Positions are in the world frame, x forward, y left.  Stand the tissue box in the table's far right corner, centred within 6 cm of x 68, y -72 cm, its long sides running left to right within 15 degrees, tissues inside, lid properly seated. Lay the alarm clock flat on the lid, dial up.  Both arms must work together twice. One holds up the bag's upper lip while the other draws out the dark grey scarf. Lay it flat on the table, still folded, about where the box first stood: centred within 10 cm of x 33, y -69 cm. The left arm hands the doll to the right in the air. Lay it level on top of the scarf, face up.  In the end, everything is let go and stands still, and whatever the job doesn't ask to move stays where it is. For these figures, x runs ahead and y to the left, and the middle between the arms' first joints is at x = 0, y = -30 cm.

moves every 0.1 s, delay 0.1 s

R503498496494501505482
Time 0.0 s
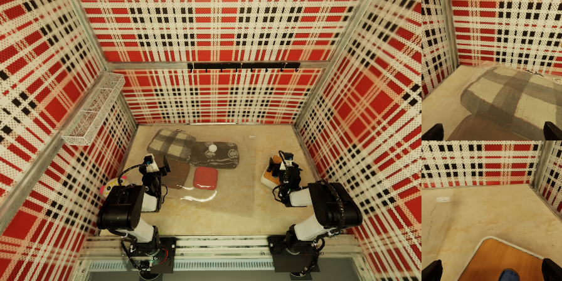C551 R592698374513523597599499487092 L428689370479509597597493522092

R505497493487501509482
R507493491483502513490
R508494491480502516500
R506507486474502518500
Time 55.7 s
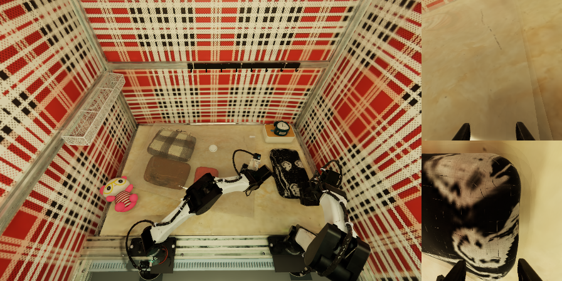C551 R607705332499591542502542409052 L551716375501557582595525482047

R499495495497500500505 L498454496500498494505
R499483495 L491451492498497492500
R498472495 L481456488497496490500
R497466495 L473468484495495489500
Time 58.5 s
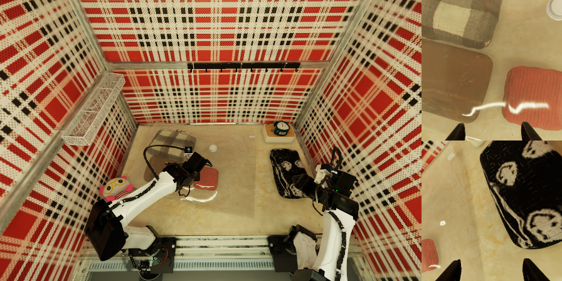C551 R595677332487570570579550465057 L472684348490581557599507508051

L470508477491490491500
L471507478491490491500
L471508478491491492500
L471508479491491492500
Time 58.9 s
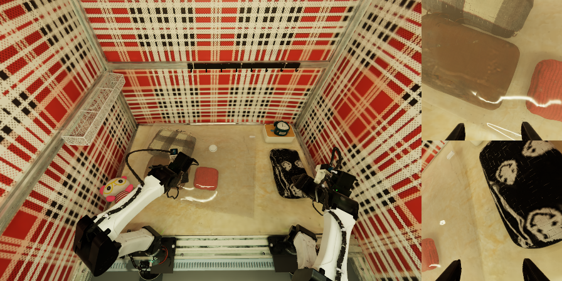C551 R595677332486570570579551465057 L457683343486585550598505520051

L472509478491492492500
L473509479491492492500
L474509479491493492500
L474509480491493492500
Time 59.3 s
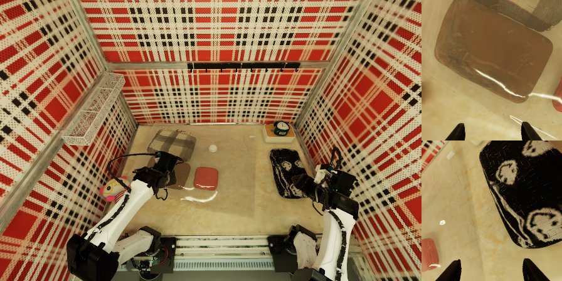C551 R595677332486570570579551465057 L443683338482588543595505531051

L474509481492493491500
L475509482492493491500
L476509484492494491500
L477510485492494491500
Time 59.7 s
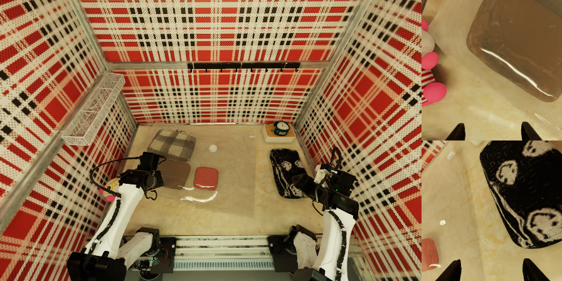C551 R595677332486570570579551465057 L430683332479592534591506541051

L477510487493493491500
L477509490494493491500
L476510493494492492500
L475510496495492493500
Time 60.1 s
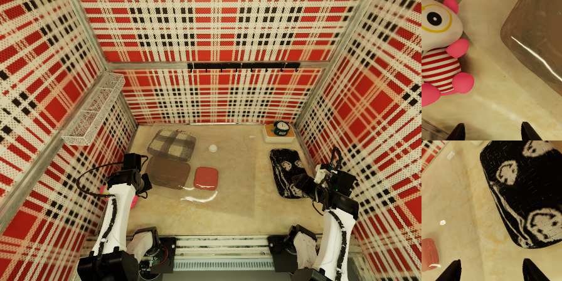C551 R595677332486570570579551465057 L419685327478595524586508550051

L475510499496491494500
L473509502497489495500
L474509505498489496500
L477509508499489497500
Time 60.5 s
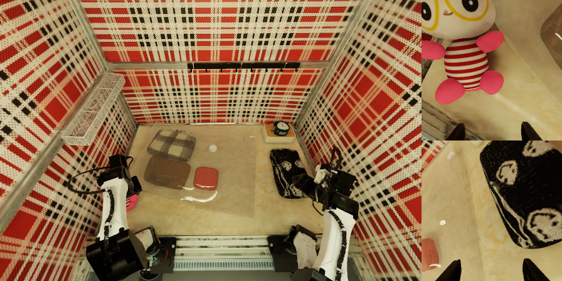C551 R595677332486570570579551465057 L406690323478597509579513559051

L480507510501490498500
L488503512503493499500
L489502512503493499500
L490502511503493499500
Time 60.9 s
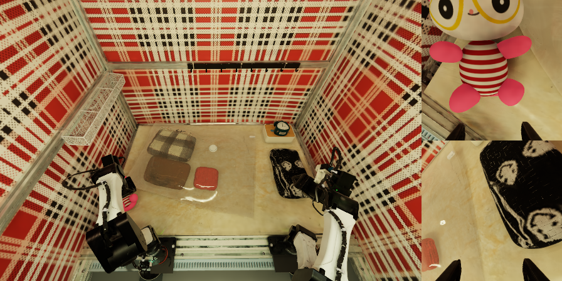C551 R595677332486570570579551465057 L401692323477597503576515563051

L489503510503492499500
L491503510503493499500
L492502510504493499500
L492502511504493499500
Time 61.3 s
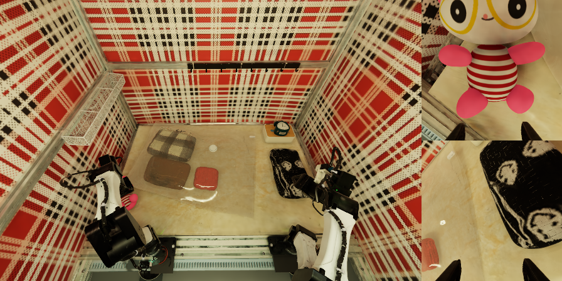C551 R595677332486570570579551465057 L398693322477597500573517566051

L492503511504493499500
L493503511503493499500
L496501511504494499500
L498500511505495499500
